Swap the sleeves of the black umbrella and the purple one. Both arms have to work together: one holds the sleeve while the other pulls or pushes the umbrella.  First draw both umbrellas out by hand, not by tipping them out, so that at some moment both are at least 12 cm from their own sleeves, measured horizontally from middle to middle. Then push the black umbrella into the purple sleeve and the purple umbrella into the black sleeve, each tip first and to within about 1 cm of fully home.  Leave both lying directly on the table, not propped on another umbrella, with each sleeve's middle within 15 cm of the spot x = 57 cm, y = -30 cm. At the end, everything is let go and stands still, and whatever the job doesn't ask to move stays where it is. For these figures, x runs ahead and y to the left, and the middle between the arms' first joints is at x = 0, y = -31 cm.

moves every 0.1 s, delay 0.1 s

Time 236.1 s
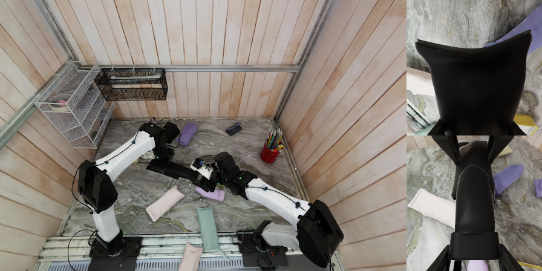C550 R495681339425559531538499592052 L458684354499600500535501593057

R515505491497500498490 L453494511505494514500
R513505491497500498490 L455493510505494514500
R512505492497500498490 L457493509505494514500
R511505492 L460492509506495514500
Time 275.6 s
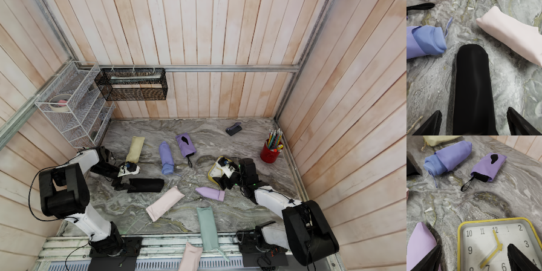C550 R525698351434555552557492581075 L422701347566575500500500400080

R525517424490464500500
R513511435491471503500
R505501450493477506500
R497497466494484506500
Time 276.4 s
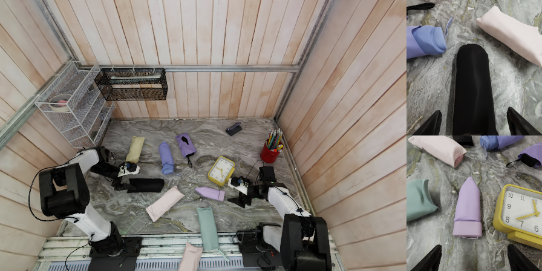C550 R533703332423559525527493596075 L422701347566575500500500400080

R497496494494499505500
R497497496495500504500
R498498496496500503500
R499499497497500502500
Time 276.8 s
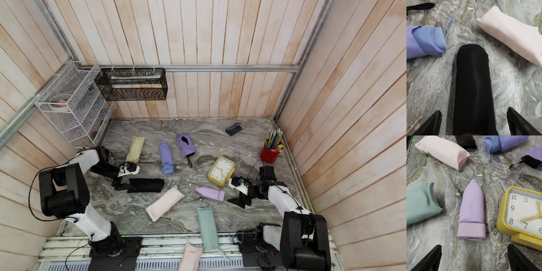C550 R532702331421557523526498597075 L422701347566575500500500400080

hold
hold
hold
hold
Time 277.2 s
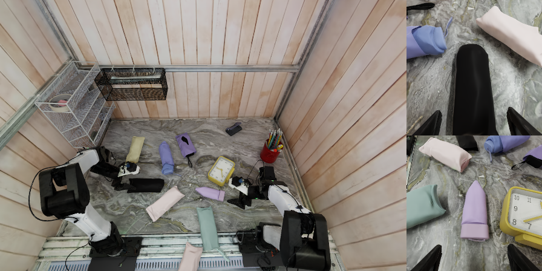C550 R532702330420557521526500597075 L422701347566575500500500400080

hold
R498506502 L502505500
R496511503 L504510501
R490524504 L508522501500499500500
R485536502500501499500 L512533500
R484541501 L514538499499497499500
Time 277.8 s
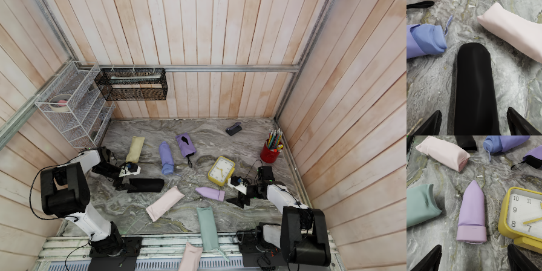C550 R530707330419556520524501597075 L423706347566575499499500400080

R486539506501504498500 L513537503501496499500
R491527512504505498500 L509527505502496500500
R494519513506505498500 L506520506503497500500
R499509512506505498500 L504511506502497500500
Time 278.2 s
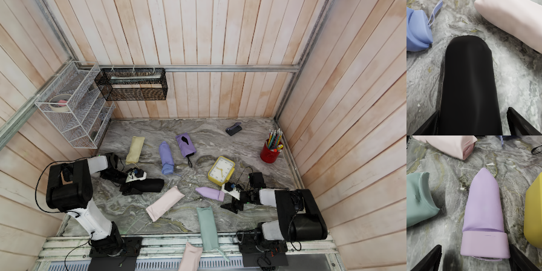C550 R525717330419556518525505597075 L426715347566575500500500400080

R500506508505504497500 L503507503
R501505504503503497500 L503504500
R502506500501502497500 L503503498
R502507498500502497500 L503503496
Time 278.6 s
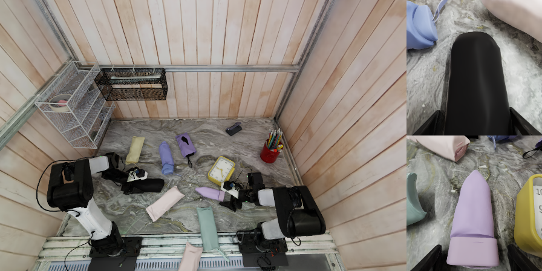C550 R525717332419555522527500596075 L426716348565576502502501400080

R502507497499502497500 L502502497
R502506497 L501501499
R501504499
R501502500
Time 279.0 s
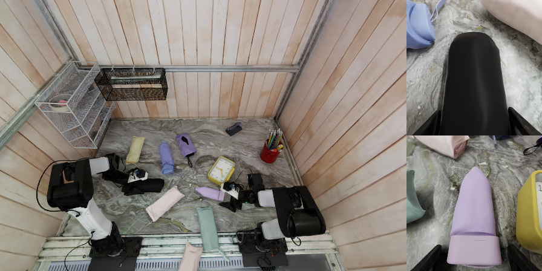C550 R525718332421556523528500596075 L427717348566575502503500400080

R501502499
R501502498
R501502498
R501502498
R501502498
R501502498
R501502498
R501502498
R501502499
R501501499500500500460 L500500499500501500495
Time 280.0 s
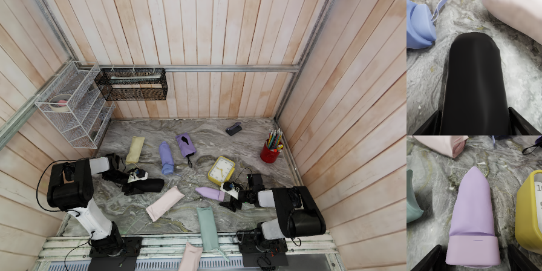C550 R525718332421557523528500596075 L427717348566575502503500400080

R501501499500500500460 L500500499500501500495
R501501500500500500460 L500500499500501500494
R501501500500500500460 L500500499500500500494
R500501500500500500460 L500500499500500500494
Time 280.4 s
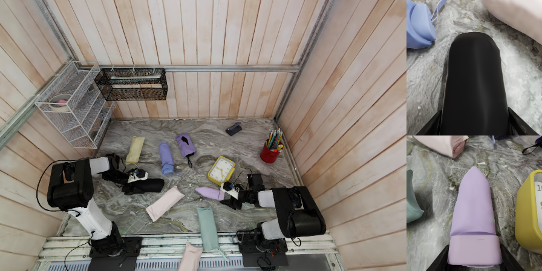C550 R525718332421557523528500596052 L427717348566575502503500400072

R500501500500499500460 L500500499500500500494
L500499500500500500494
L500499500500500500494
L500499500500500500494
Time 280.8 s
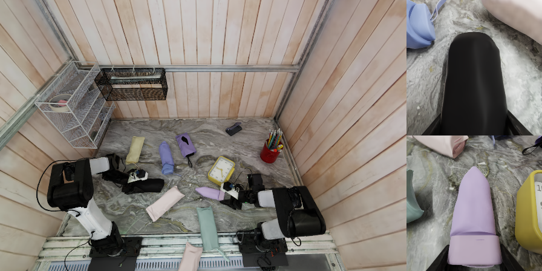C550 R525718332421556523528500596052 L427717347566575502503500400064

L500499500500500500494
L500499500500500500494
L500499500500500500494
L500499500501500500494
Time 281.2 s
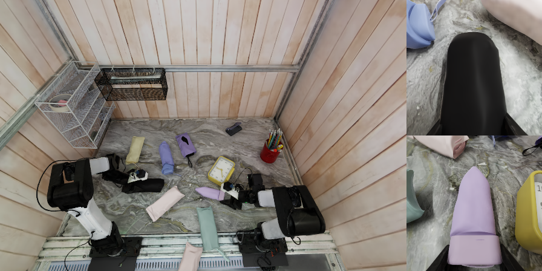C550 R525718332420556523528500596052 L427717347566575502503500400058

L500499500501500500495
L500500500501500500495
R500495500 L500493501501500500507
R500489501 L500486501
